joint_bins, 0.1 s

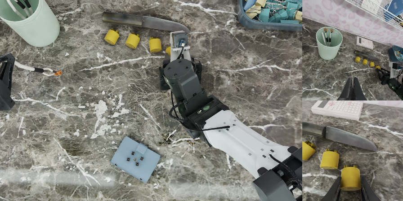R joints 33 119 62 18 18 16, 460 -73 33, 79 14 -60, 15 -99 -3, 31. L joints -6 69 66 -29 9 -22, 373 237 282, 80 -24 -54, -2 -92 39, 5. Camera 225 4 768, 16 -2 -99, -1 -100 2

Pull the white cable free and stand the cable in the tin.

128 131 129 130 128 128 0 131 134 140 127 123 143 0
